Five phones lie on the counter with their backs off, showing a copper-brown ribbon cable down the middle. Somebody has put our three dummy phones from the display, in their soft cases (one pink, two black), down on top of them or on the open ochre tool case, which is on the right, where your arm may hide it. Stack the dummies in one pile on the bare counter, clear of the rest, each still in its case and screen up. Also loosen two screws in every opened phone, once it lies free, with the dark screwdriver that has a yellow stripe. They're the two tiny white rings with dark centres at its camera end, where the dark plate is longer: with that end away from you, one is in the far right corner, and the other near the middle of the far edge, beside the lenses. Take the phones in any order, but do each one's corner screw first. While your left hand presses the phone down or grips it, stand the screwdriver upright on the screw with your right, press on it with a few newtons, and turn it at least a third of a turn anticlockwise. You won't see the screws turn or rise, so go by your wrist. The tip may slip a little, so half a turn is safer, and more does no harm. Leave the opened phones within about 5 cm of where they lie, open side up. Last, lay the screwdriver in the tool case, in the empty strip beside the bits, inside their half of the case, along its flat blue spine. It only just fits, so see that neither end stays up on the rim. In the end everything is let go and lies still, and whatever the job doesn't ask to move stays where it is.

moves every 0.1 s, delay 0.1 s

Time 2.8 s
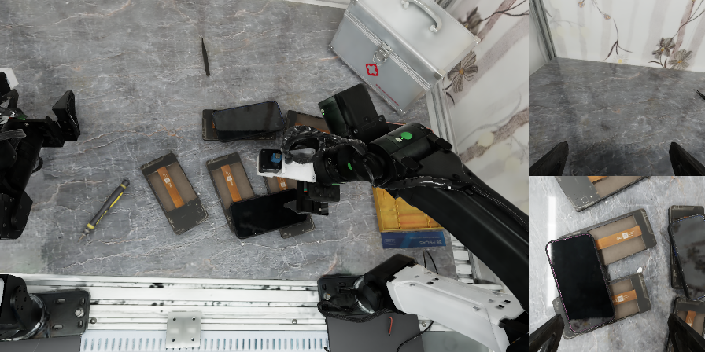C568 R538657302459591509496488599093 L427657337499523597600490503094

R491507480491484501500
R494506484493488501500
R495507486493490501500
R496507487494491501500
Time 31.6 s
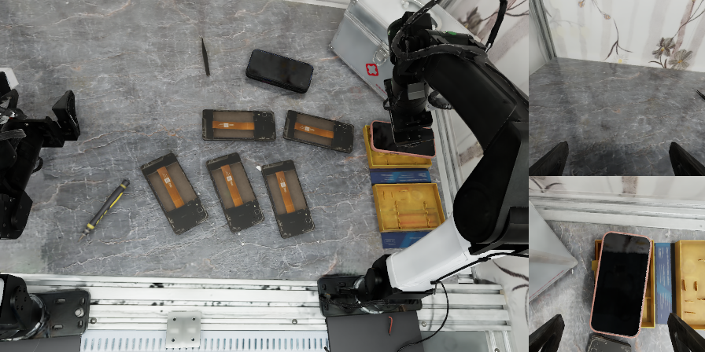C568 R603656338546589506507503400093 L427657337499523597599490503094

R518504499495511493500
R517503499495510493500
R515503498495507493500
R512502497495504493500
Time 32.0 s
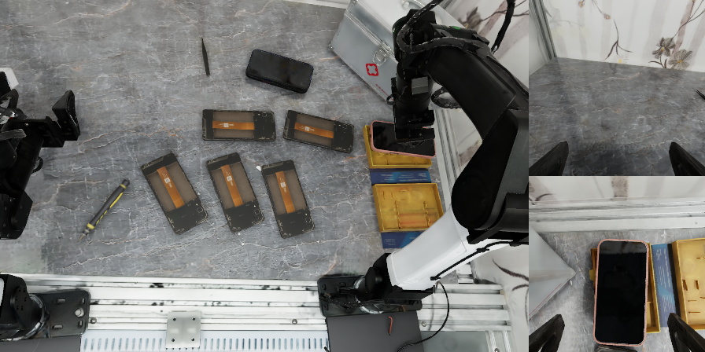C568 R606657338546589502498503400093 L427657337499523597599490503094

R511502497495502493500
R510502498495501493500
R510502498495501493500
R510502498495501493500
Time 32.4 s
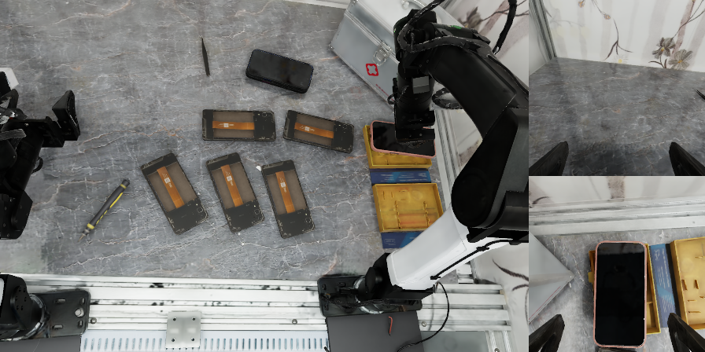C568 R606657338547588501496503400093 L427657337499523597599490503094

R508502498496501494500
R506500499497500496500
R504498499
R502499500
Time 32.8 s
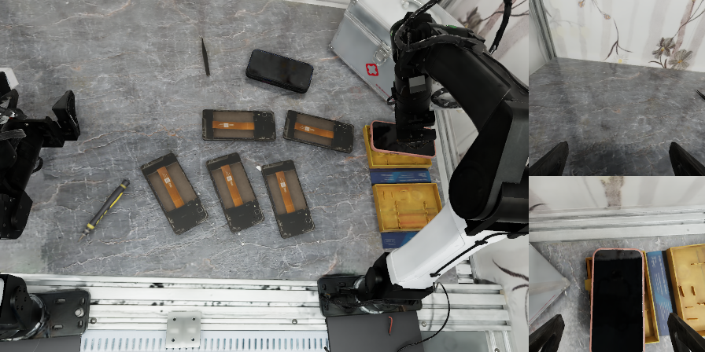C568 R608658337551586497495500400093 L427657337499523597599490503094

hold
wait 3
R502513499
R505522498500501500500
R505524497
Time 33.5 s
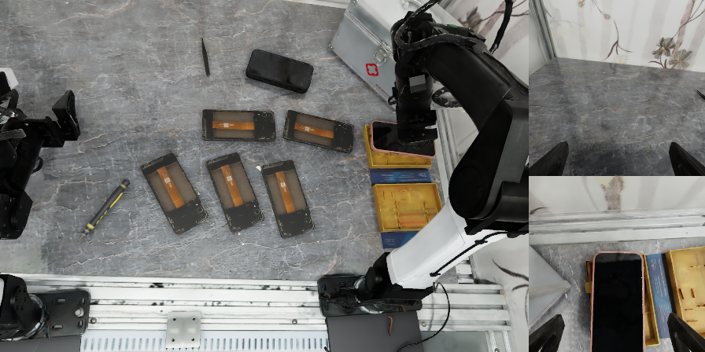C568 R609658337552586497495500400093 L427657337499523597599490503094

R503525498
R501522502
R500520502
R500519502
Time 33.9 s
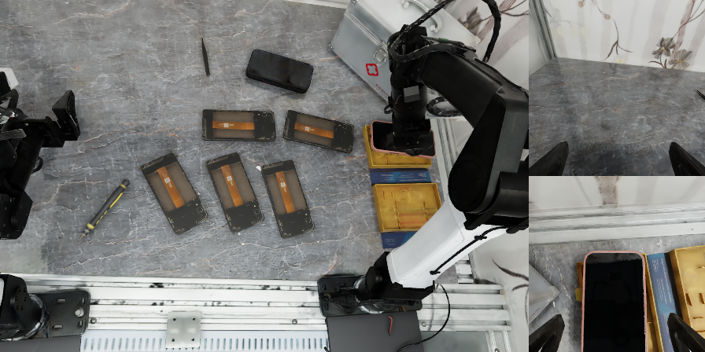C568 R610665336552586495493499400093 L427657337499523597599490503094

R500515501
R500513501
R500513500
R500514500
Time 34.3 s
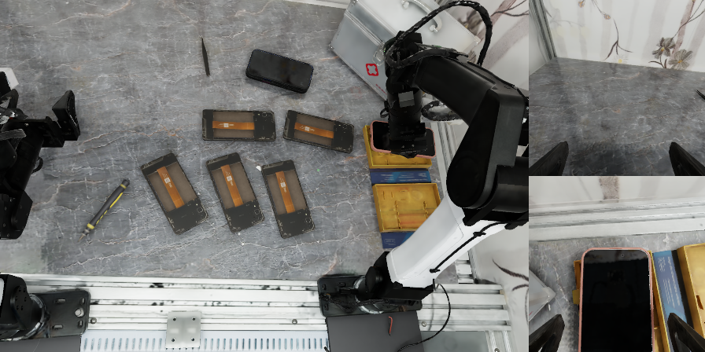C568 R610669337552586496493500400093 L427657337499523597599490503094

R500514499
R500511499
R499508499
R499506499
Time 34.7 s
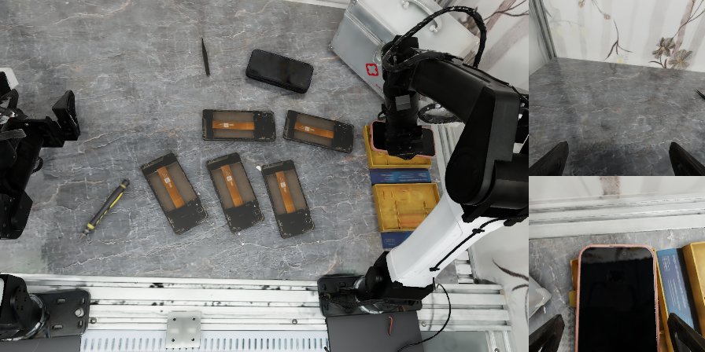C568 R610671337552586496493500400093 L427657337499523597599490503094

R499505498
R499505497
R499505497
R499504498
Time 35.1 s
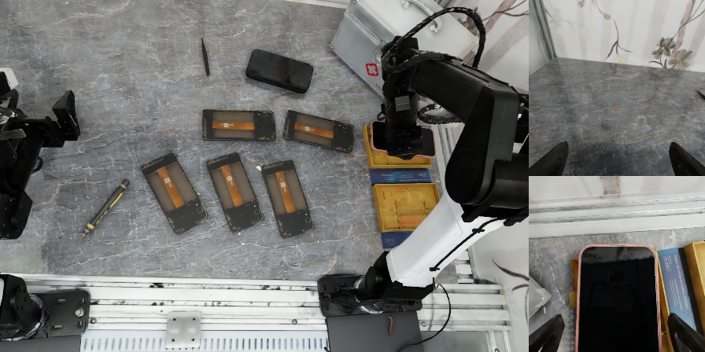C568 R610672337552585496493500400093 L427657337499523597599490503094

hold
hold
hold
hold
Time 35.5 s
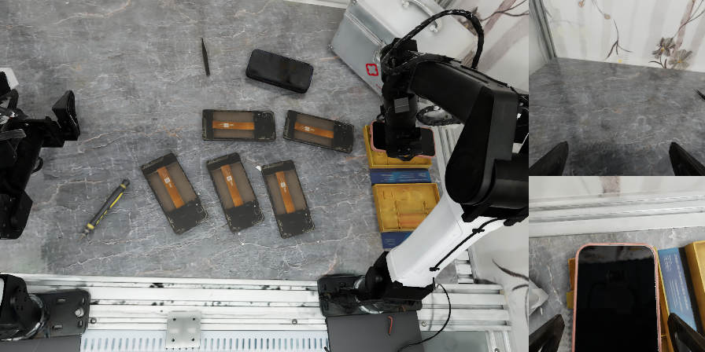C568 R610672337552585497494500400093 L427657337499523597599490503094

hold
R500500499500501501460
R500500500500501501460
R500500500500500500460
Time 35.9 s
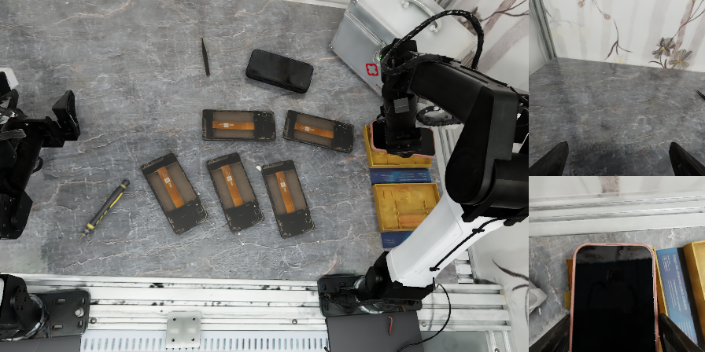C568 R610673337552585496494499400075 L427657337499523597599490503094

R500500501500500500460
R500500501500500500460
R498486500500497500490
R497472500500493500490
R493465500500485500490
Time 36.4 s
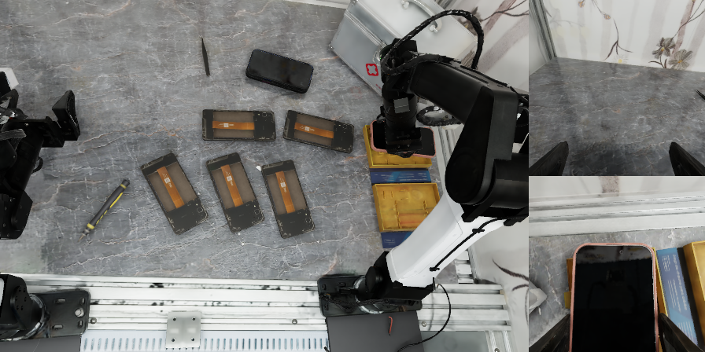C568 R610672336552585496494499400074 L427657337499523597599490503094

R488459500501478500490
R481462503503474500490
R475470502503471500490
R471480503502471501490
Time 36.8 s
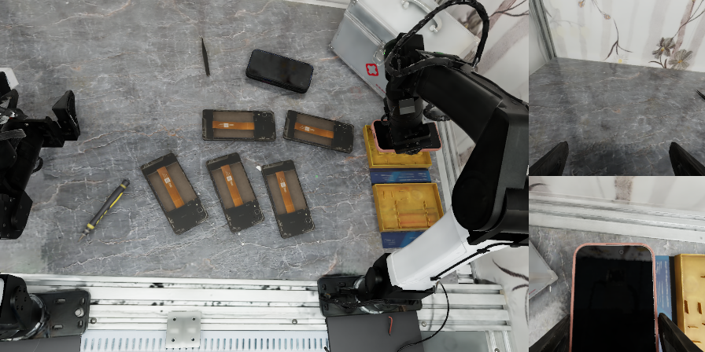C568 R607665335552585504513497401074 L427657337499523597599490503094

R471484505503471501490
R470484510505471501490
R470484513506471501490
R469484517507471502490
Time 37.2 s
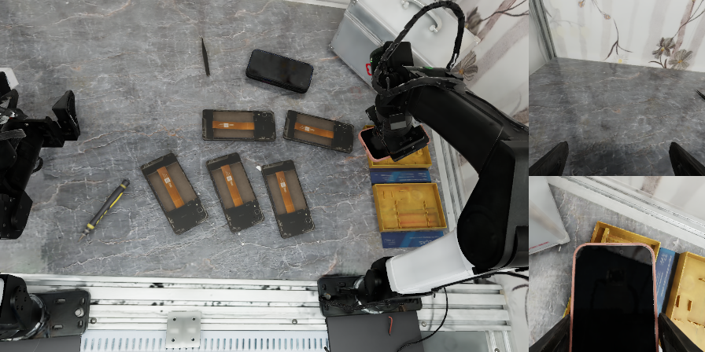C568 R599664333548586515541493409074 L427657337499523597599490503094

R469484520507471502490
R469485523508471502490
R468485525508470503490
R469485528508470503490
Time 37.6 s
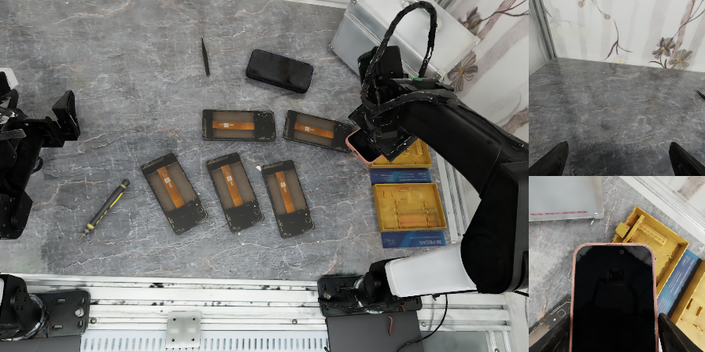C568 R591664334542587526564492424074 L427657337499523597599490503094

R469483530509470503490
R469483533510470504490
R469482534510469504490
R469482536510469504490
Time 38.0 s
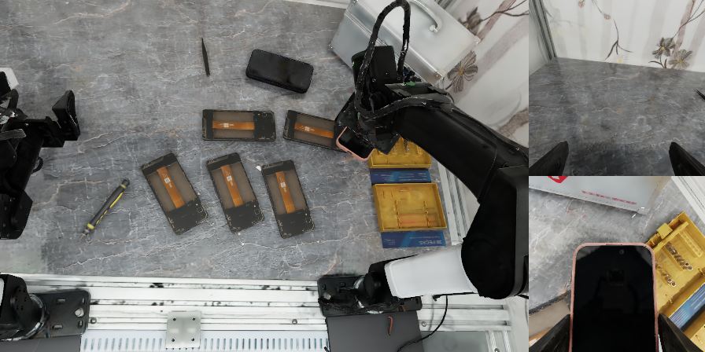C568 R584665338532588534583492444074 L427657337499523597599490503094

R468482537510468504490
R466483538510468504490
R466483539510468504490
R465482541510468505490
